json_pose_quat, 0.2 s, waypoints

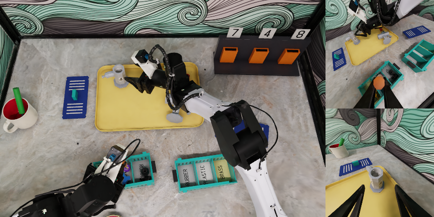R 527 100 93, 43 87 -26, 90 -44 0, 66. L 189 112 167, 72 -37 -58, -51 -85 -9, 18. Camera 3 2 901, 43 -1 -90, 0 -100 0
{"right": {"position": [0.527, 0.100, 0.093], "rotation": [0.321, -0.675, -0.419, -0.516], "gripper": 0.066}, "left": {"position": [0.189, 0.112, 0.167], "rotation": [0.082, 0.852, -0.258, 0.448], "gripper": 0.018}}

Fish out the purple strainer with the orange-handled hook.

{"right": {"rotation": [0.322, -0.675, -0.419, -0.516]}, "left": {"position": [0.190, 0.114, 0.155], "rotation": [0.074, 0.852, -0.252, 0.452], "gripper": 0.000}}
